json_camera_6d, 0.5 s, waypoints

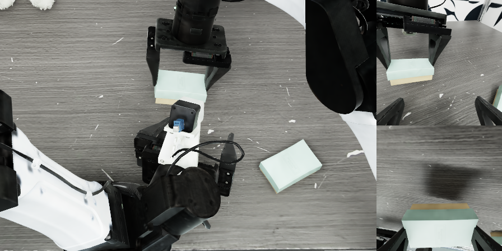R -10 -71 791, -17 69 70, 98 9 15, 79. L 14 13 732, 31 -64 71, 95 25 -19, 90. Camera 733, 2 -46 -89
{"right": {"position": [-0.010, -0.071, 0.791], "rotation": [-0.035, -0.717, 0.696, 0.985, 0.093, 0.145], "gripper": 0.079}, "left": {"position": [0.014, 0.013, 0.732], "rotation": [0.054, -0.729, -0.682, 0.949, 0.249, -0.192], "gripper": 0.090}}

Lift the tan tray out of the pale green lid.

{"right": {"position": [0.008, -0.053, 0.788], "rotation": [0.020, -0.648, 0.761, 1.000, 0.026, -0.005], "gripper": 0.076}, "left": {"position": [0.002, 0.015, 0.762], "rotation": [0.062, -0.762, -0.645, 0.996, 0.091, -0.011], "gripper": 0.091}}
